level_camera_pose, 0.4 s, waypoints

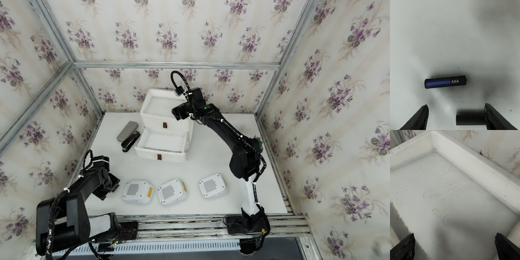R -55 611 660, -51 55 67, 77 -7 64, 89. L -408 861 315, -21 97 13, 47 -1 88, 60. Camera 882, 3 77 64, 100 -3 0
R486653415449555567577493564089 L398715329479597513547499588060

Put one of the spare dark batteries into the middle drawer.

R488660413451557565577494564090 L398717328480597511547500588061
